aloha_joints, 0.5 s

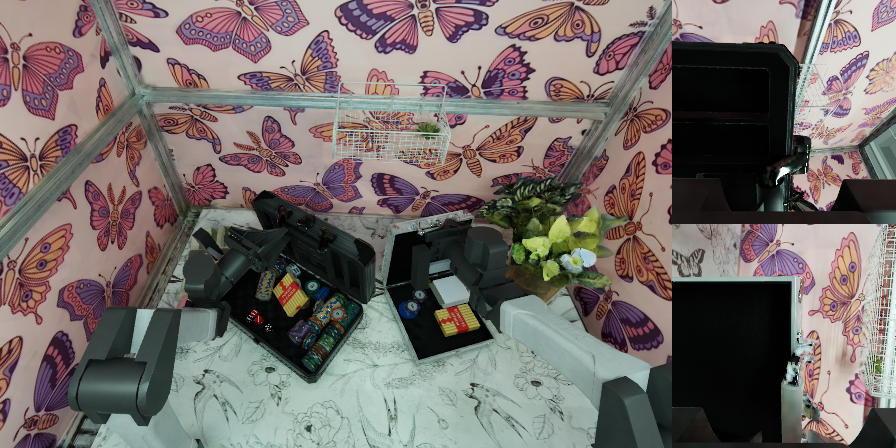R joints 17 90 60 12 -1 -90, 483 -192 237, 90 31 -30, 28 9 95, 40. L joints 0 99 40 72 34 -98, 425 178 249, 81 -55 20, -16 12 98, 28. Camera -82 47 822, 69 3 -72, 5 -100 2
[0.008, 1.721, 0.701, 1.262, 0.589, -1.713, 0.38, 0.305, 1.563, 1.043, 0.217, -0.024, -1.571, 0.55]

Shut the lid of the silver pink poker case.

[0.005, 1.739, 0.699, 1.245, 0.576, -1.699, 0.00, 0.307, 1.566, 1.047, 0.229, -0.022, -1.573, 0.00]
